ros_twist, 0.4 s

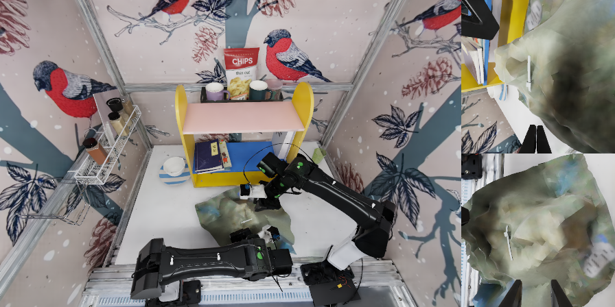R 211 -38 231, -2 45 -89, 100 -5 -5, 25. L 124 40 210, 73 4 -68, -65 -26 -71, 0. Camera -104 106 890, 67 -9 -74, -12 -99 0

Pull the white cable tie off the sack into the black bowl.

right_twist: {linear: {x: -0.013, y: 0.043, z: -0.003}, angular: {x: -0.04, y: 0.10, z: 0.20}}
right_gripper: {position: 0.024}
left_twist: {linear: {x: -0.015, y: -0.044, z: -0.010}, angular: {x: 0.11, y: 0.06, z: -0.11}}
left_gripper: {position: 0.000}
